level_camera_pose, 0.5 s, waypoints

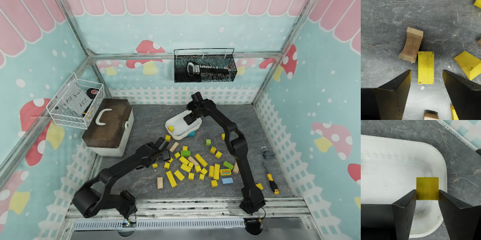R 102 788 662, -18 87 46, 79 -15 59, 25. L -150 815 354, -12 93 34, 95 1 31, 42. Camera 887, 1 78 62, 100 -1 0
R525697416482587546579485559025 L463704339488593534595501531042

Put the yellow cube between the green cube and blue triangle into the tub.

R525710417485588544580484557024 L463714339488593534595501531033
